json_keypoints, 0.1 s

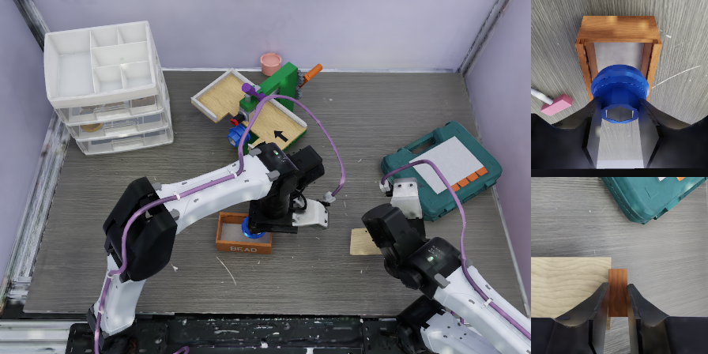R 190 -303 122, 71 -35 -62, -11 -91 39, 17. L 230 13 95, 1 -1 -100, -100 9 -1, 33. Camera -153 4 980, 49 -1 -87, -1 -100 0
{"right": {"points": [105.2, -261.4, 196.4, 191.8, -286.6, 115.2, 187.8, -320.1, 129.6]}, "left": {"points": [228.3, 14.5, 215.2, 203.3, 15.7, 94.9, 256.2, 11.0, 95.6]}}

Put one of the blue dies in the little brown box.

{"right": {"points": [105.1, -261.4, 196.3, 190.9, -293.9, 118.2, 188.6, -312.8, 126.3]}, "left": {"points": [230.3, 17.6, 210.2, 211.7, 18.1, 89.9, 252.4, 14.6, 90.5]}}
